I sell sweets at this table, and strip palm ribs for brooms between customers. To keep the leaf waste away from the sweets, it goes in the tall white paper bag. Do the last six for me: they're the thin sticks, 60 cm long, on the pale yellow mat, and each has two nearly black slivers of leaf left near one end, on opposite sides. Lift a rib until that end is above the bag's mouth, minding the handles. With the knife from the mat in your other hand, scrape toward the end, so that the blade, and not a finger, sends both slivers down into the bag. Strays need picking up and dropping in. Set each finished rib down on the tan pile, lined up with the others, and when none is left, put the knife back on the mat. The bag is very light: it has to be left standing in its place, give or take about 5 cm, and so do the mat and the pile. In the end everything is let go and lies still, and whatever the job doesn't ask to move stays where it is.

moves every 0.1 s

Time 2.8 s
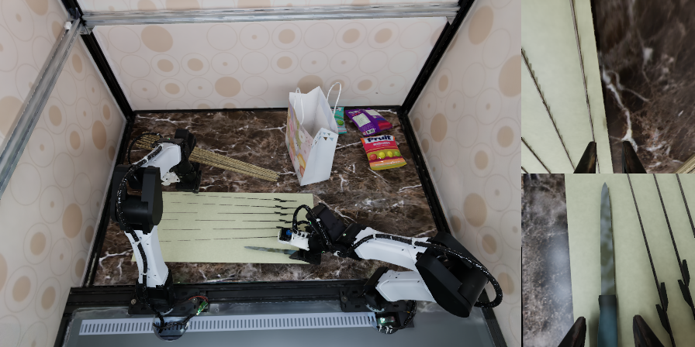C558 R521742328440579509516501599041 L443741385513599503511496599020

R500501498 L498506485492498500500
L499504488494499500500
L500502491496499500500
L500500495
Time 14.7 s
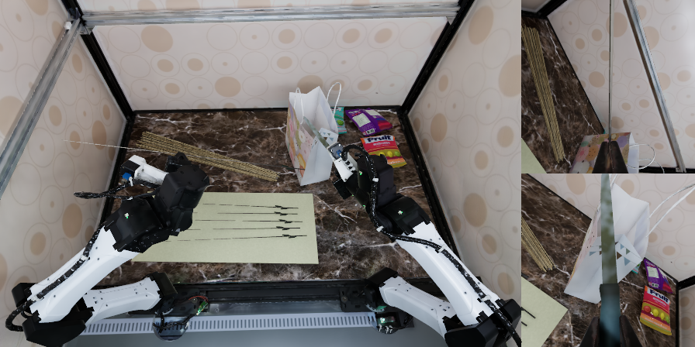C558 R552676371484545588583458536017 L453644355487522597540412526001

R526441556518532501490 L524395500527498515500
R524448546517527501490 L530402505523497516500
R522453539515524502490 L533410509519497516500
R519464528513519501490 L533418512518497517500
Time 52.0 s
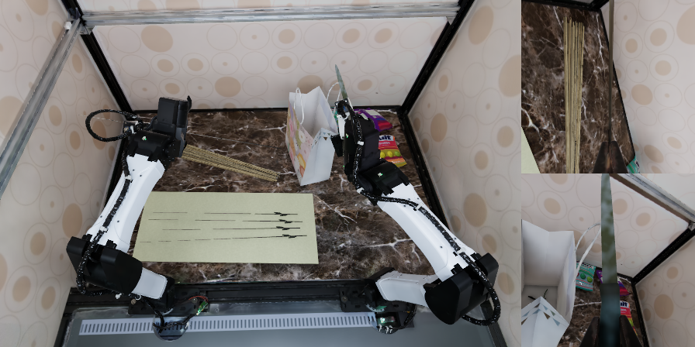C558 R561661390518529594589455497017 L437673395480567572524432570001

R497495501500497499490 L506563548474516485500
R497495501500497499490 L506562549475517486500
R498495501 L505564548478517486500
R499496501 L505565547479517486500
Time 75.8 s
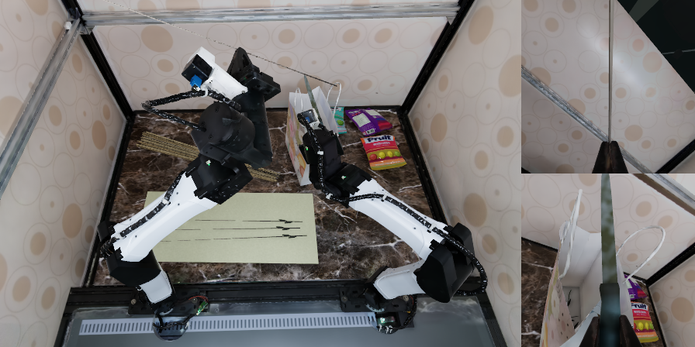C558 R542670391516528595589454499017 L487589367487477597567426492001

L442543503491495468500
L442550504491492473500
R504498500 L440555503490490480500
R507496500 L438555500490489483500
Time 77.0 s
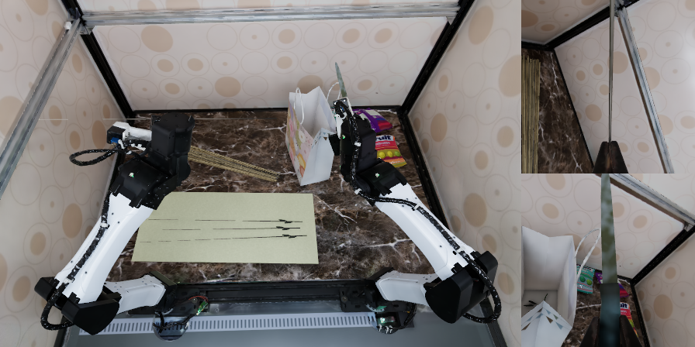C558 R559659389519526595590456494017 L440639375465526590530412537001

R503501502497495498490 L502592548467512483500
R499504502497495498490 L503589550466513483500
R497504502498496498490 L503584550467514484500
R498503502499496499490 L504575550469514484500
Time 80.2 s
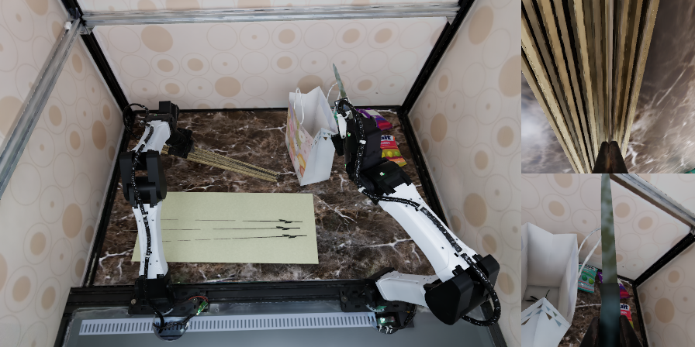C558 R560659390515528595589455500017 L435742429526592528533464588001

hold
hold
hold
L500498501
hold
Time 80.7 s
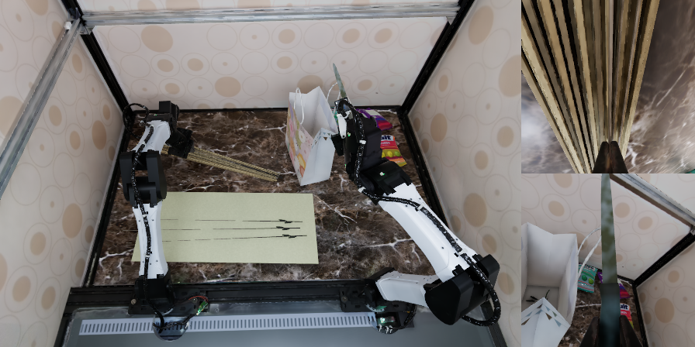C558 R560659390515528595589455500017 L434742429526592528532465588001

hold
hold
hold
L500500500500500500514
L500500500500500500509
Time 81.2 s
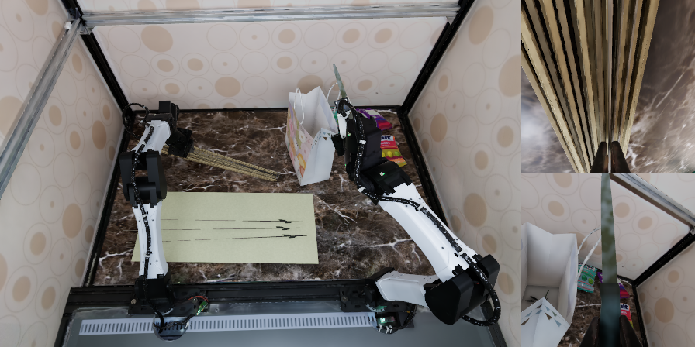C558 R560659390515528595589455499017 L434742429525593528532465588003

L500499500500500500506
L502499500
L502499500
L502499499
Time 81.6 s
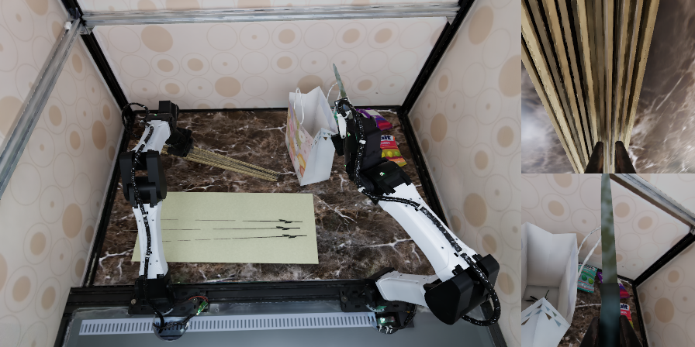C558 R560660390515528595589455499017 L433742429524593528532465588009

L502499499
L503489498
L503479496
L506463476496498499500
L509450457493495500500
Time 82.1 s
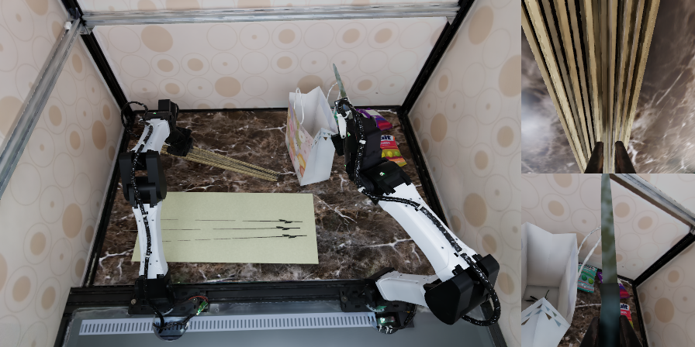C558 R560660390515528595589455499017 L434740426524594525531468590009

L512450429489492501506
L516453412487490503506
L518470402486488504507
L516486400485486505500
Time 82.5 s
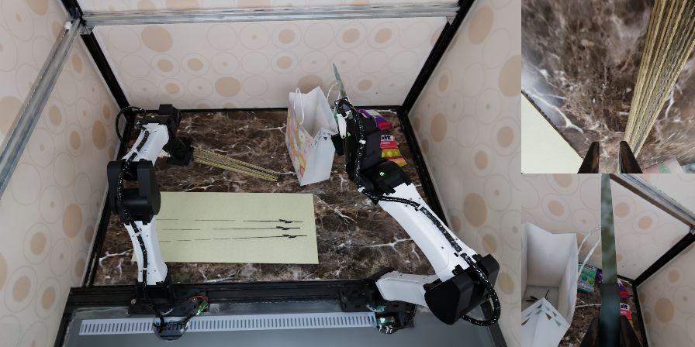C558 R560660390515528595589455499017 L439728400521597514524481595017

L514502401485485505500
L512508405486484505500
L510515416489485505500
L508520426492486504500
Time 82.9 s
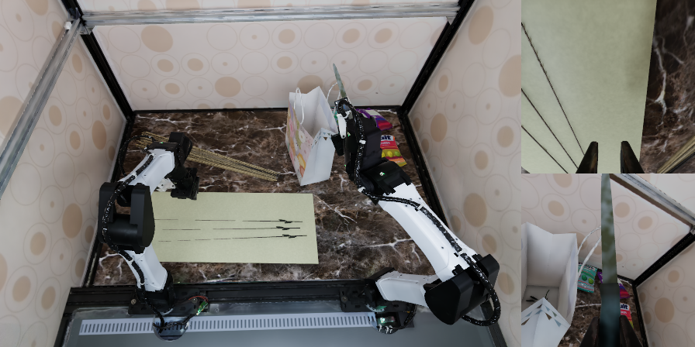C558 R560660390515528595589455499017 L444730373517599502514496599018

L504527449495489504500
L501533466497491503500
L499528486500494502500
L498523493501496502500
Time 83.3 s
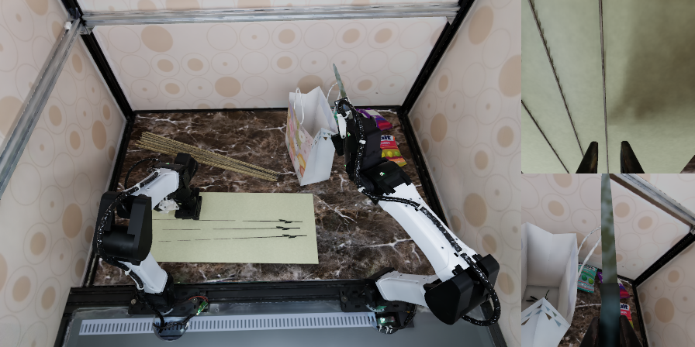C558 R560660390515529595589455499017 L445740359514599497505503600018

L498513498
L498509496
L498507492
L498506489
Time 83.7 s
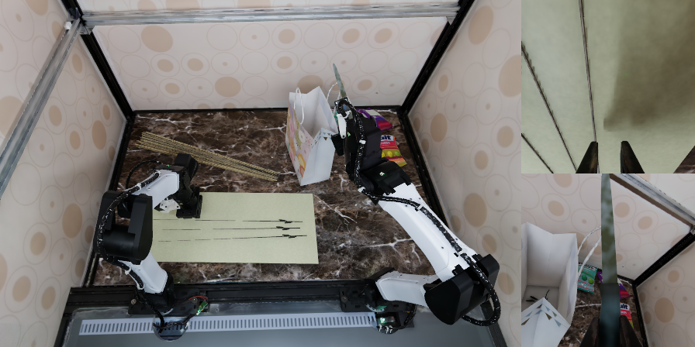C558 R560660390515529595589455499017 L446741361514599501504498600018

L497506488497500502500
L498505490497500501500
L498502494
L499500497
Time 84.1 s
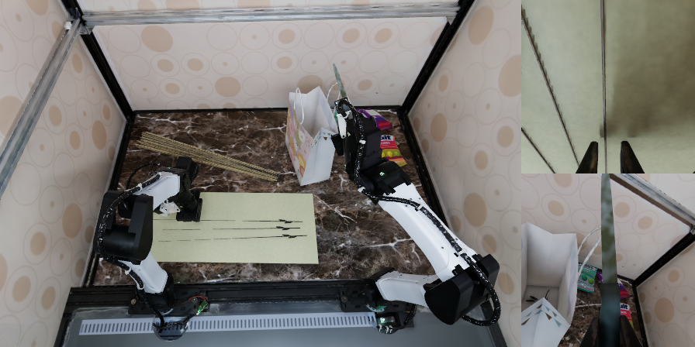C558 R560660390515529595589455499017 L445743359513599499504501600018

L499499498
hold
hold
hold
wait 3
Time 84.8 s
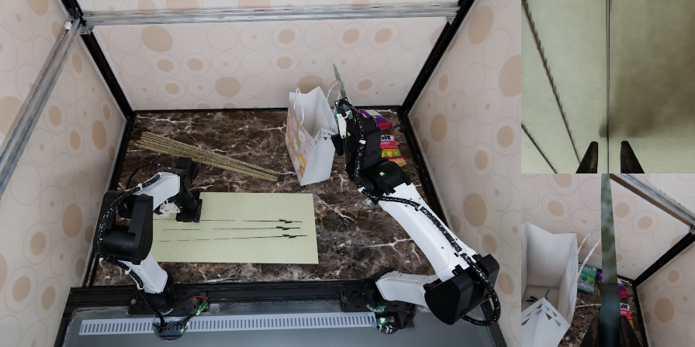C558 R560660390515529595589455499017 L445743358513599498504502600018

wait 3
L501502501
L501505501
L500508501
L500510502
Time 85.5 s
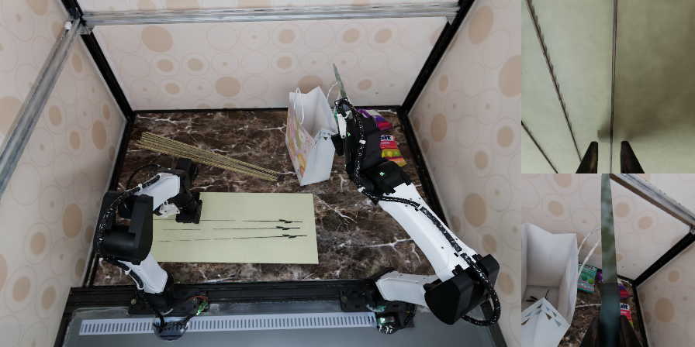C558 R560660390515529595589455499017 L445744358513599497504502600018

L501511503
L501513504
L501514504
L501516503
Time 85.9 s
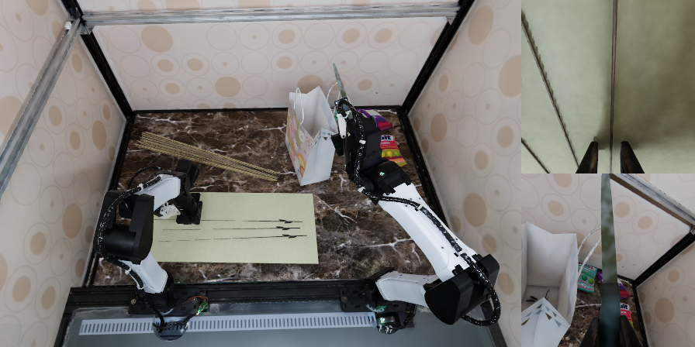C558 R560660390515529595589455499017 L445745358513599498504501600018

L501516503
L500500500
L500500500
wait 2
L501501501500500500491
L501502501500500500491
L500502501500500500485
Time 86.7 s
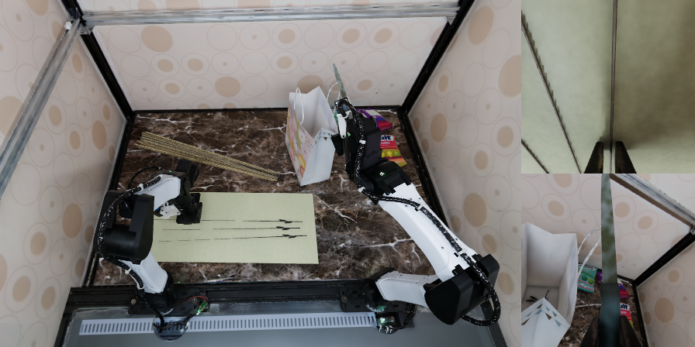C558 R560660390515529595589455499017 L445745358513599499504501600005

L500502501501500500491
L500502501
L500502501
L500502501
L500497501
L500492501
L500478501
L500465501
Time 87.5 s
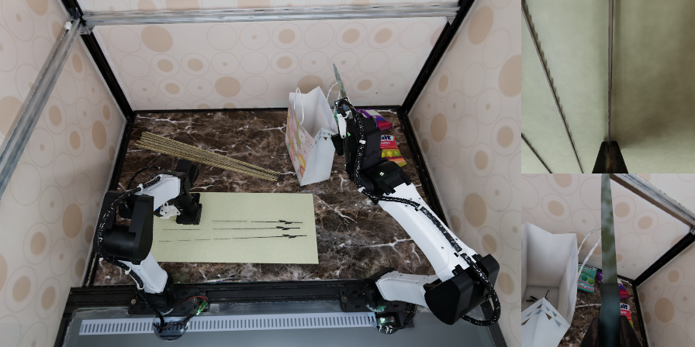C558 R560660390515529595589455499017 L445744357513599498504501600001

L500449502
L500441502
L499444497
L499448493497500501500
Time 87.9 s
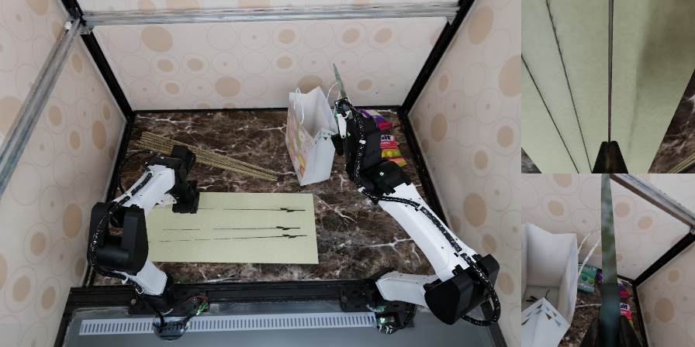C558 R560660390515529595589455499017 L446728361514599503504497600001

L498466490495500501500
L498480490496500501500
L498491490497500501500
L499493494
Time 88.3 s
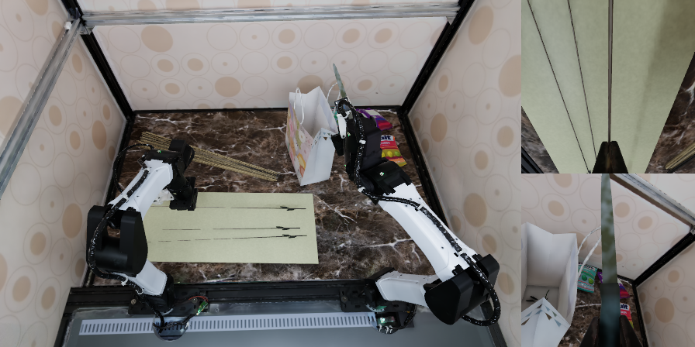C558 R560660390515529595589455499017 L445723359513599499504501600001

L499493497
L499492498
L500493499
L500494501
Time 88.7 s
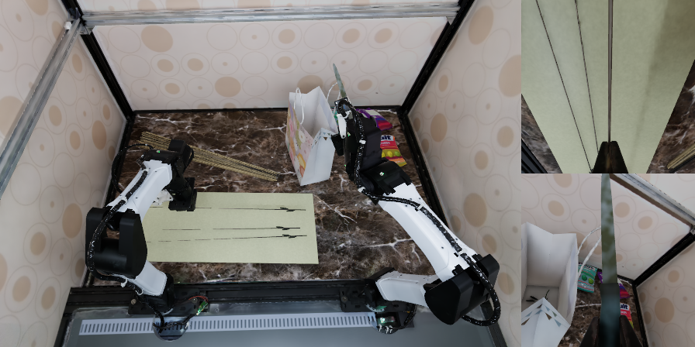C558 R560660390515529595589455499017 L445722358513599498504501600001

L500496502
L501498502
hold
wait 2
L495494503506496504500
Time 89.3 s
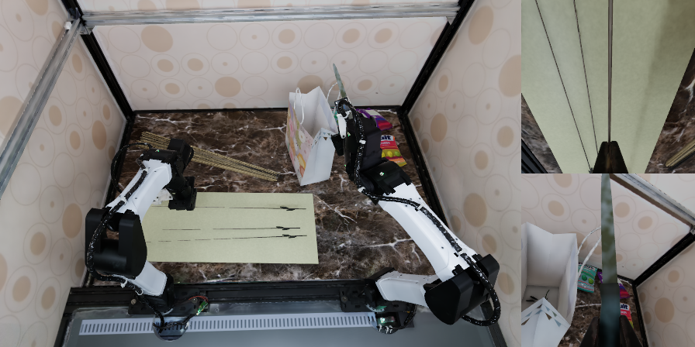C558 R560660390515529595589455499017 L445721358513599499503500600001

L490487504512493508500
L487470501523492512500
L485460496531491514500
L486451492537493516500
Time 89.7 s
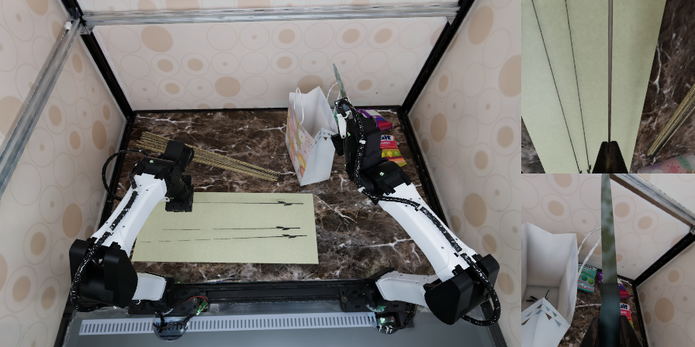C558 R560660390515529595589455499017 L443711357504598519500481598001

L486446494541493516500
L487442498543494517500
L486439501544494518500
L487433504544495520500
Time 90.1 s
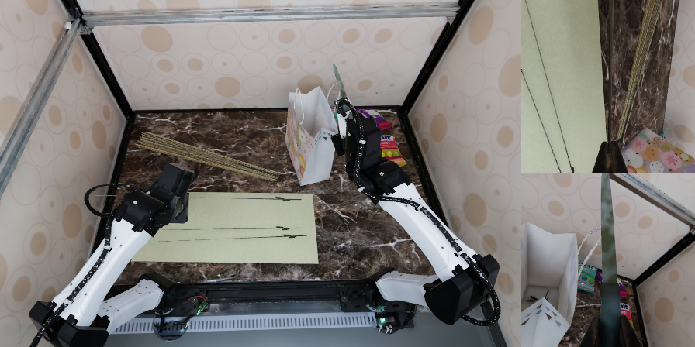C558 R560660390515529595589455499017 L442689351492577563509437577001

L487427506545495521500
L493421508543496520500
L499414508542497519500
L507407508539498518500
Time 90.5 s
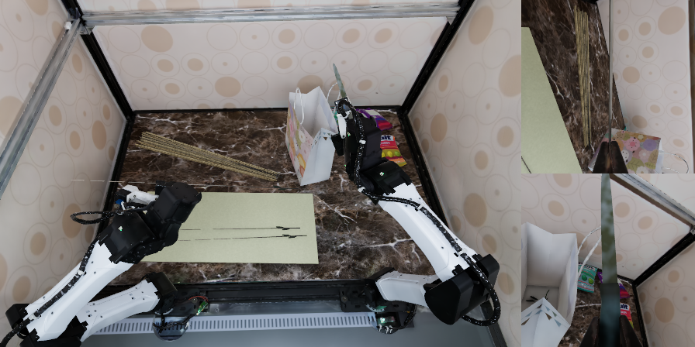C558 R560660390515529595589455499017 L444667350486543589525414545001

L513405508536497518500
L519403508531496517500
L526404508527496516500
L531406510522496515500
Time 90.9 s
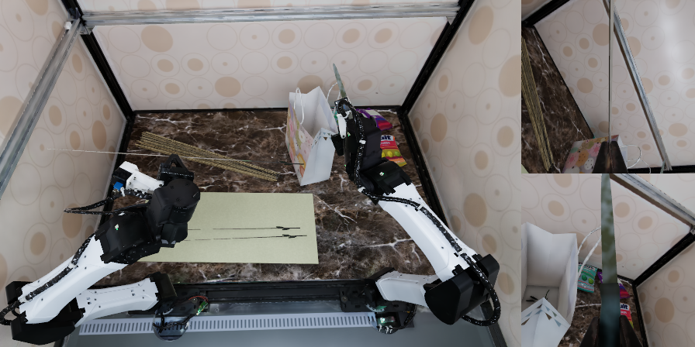C558 R560660390515529595589455499017 L452640351486513598540410517001

L533409510518496513500
L535414513515496513500
L537420515514498514500
L542430519513499517500
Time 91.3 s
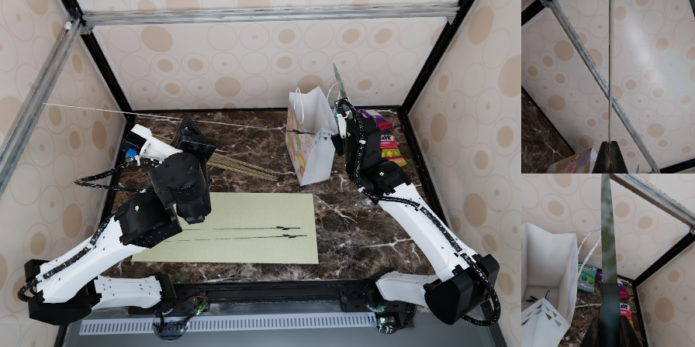C558 R560660390515529595589455499017 L464615356484497599552415506001

L547437521513500519500
L550446524513500520500
L552452526514501521500
L554464527514501522500
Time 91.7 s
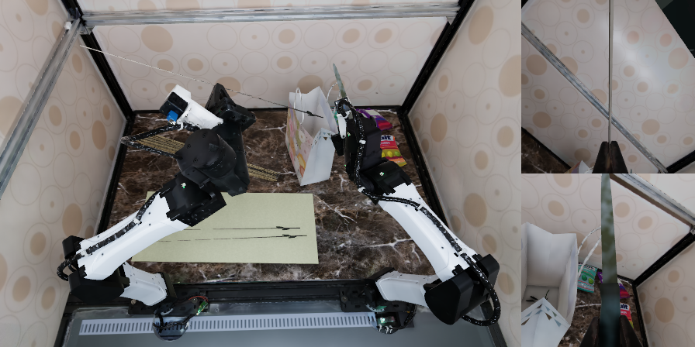C558 R560660390515529595589455499017 L481602363485485598568427499001

L555473529514500523500
R498501500 L552483528513500522500
R495503500 L549488527513500521500
R490506501 L541493523512500518500
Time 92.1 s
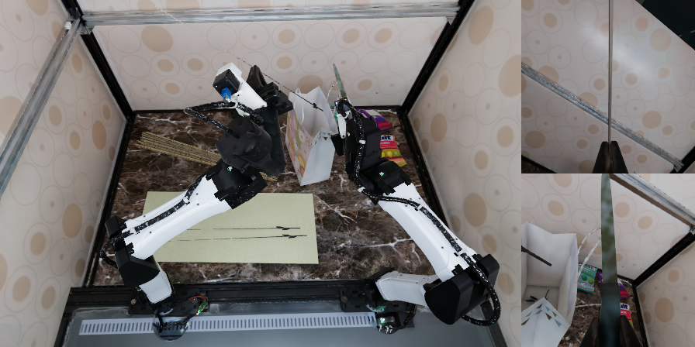C558 R560660390515529595589455499017 L498601373489476596583445496001

R484509501 L536495520511500515500
R481510502 L529496517510500512500
R482509501 L524497515509501509500
R487506501 L518497512507501507500
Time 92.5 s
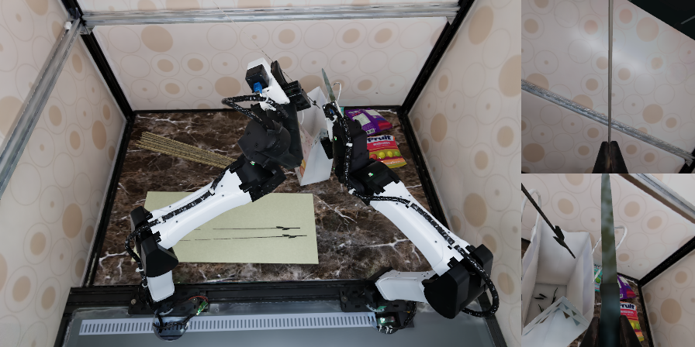C558 R553664390514530594589454502017 L507604378492471595590456494001

R491503500502503501490 L513498509506501504500
R496501501502503501490 L509496506506501502500
L506495505505501501500
L505495504505502501500
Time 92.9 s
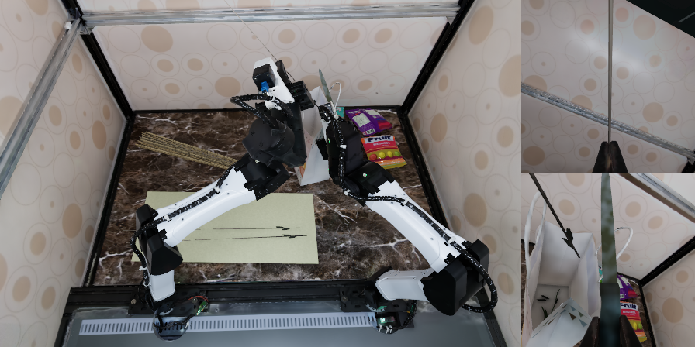C558 R552664390515529594589454500017 L509604379492470595591458494001

L505495504505502501500
L505496504505502501500
L504496504505501501500
L504498504504501501500
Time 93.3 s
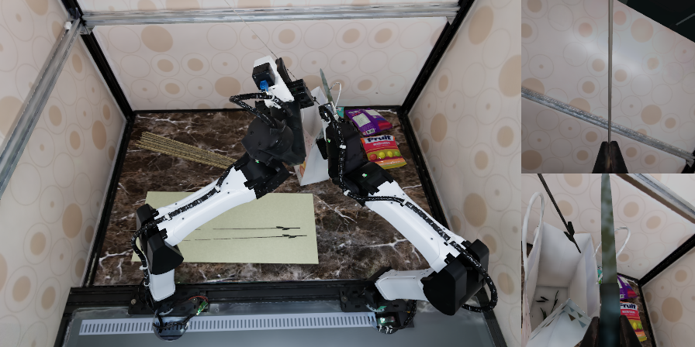C558 R552664390516528595589454499017 L509603379493468595591458493001

L504499502
L503500501
hold
hold
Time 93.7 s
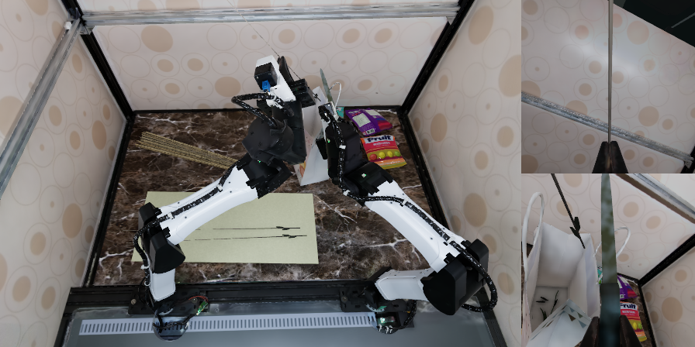C558 R552664390516528595589455498017 L510602380494465594591459490001

hold
L500502501
L501502501
L501502501
L501502500
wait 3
R491504500 L508511507
R481509500 L515521513
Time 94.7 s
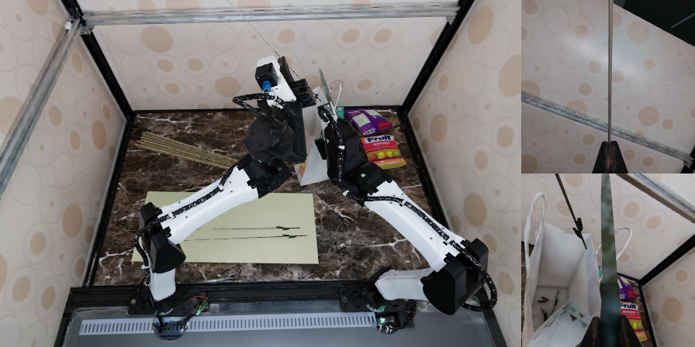C558 R550665390516528595589454499017 L511604380494466594591459491001

R477512500 L515521513
R481512501 L509515509
R494510504 L501504502
R501507506 L497497498502501496500
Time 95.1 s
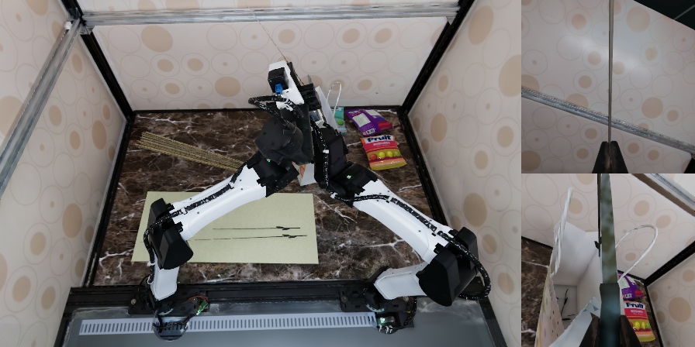C558 R544669391516529594589454499017 L515609384494467594593463493001

R504510507 L497495497502501495500
R506513508 L497495496502501495500
R505515509 L496492495502501496500
R504514509 L496490494501501496500
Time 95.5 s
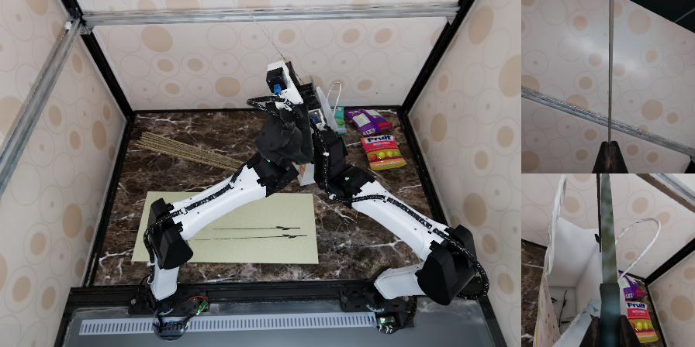C558 R546673392517528595589455497017 L514609384494467594592461493001

R502510507 L495487492501501497500
R501508506499497499490 L493483490501501497500
R500506505499497499490 L489476487
R499505505499497498490 L485469484
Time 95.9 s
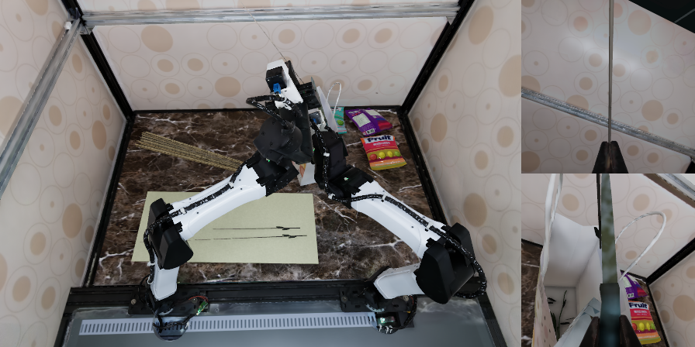C558 R546675393517528595590456497017 L514608384493467594592461493001

R499505504499497498490 L480462479501501497500
R500505503498497498490 L477458474501501497500
R501507502497498497490 L472453470501501497500
R503509501496498496490 L467446466502501495500
